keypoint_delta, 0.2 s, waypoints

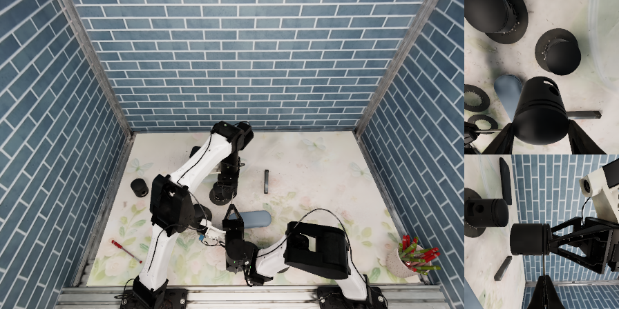R -2 749 383, -5 0 100, -2 -100 0, 2. L -12 728 473, -1 100 0, 10 0 99, 56. Camera 889, 0 77 64, 100 0 0

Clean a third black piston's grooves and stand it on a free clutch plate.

R497496483515497500516506501 L500499499495500457503500538
